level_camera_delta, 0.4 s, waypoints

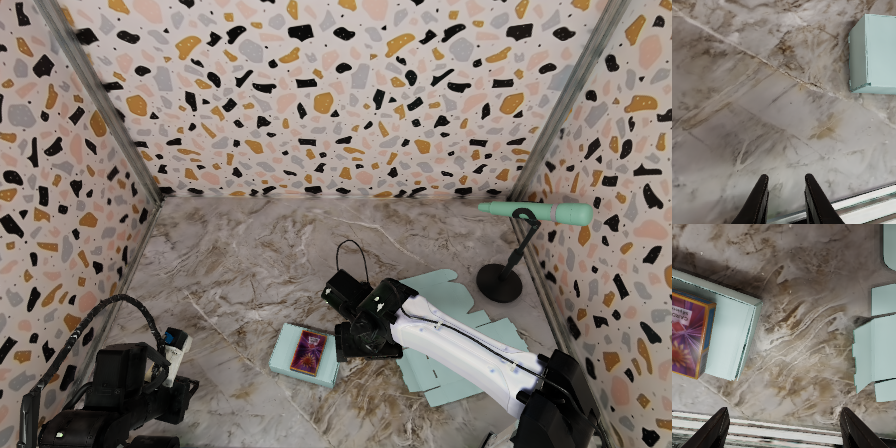R 52 729 276, -5 99 10, 100 5 6, 77. L -296 732 211, 20 85 49, 97 -9 -23, 24. Camera 859, -1 76 65, 100 1 0

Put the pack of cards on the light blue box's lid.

done
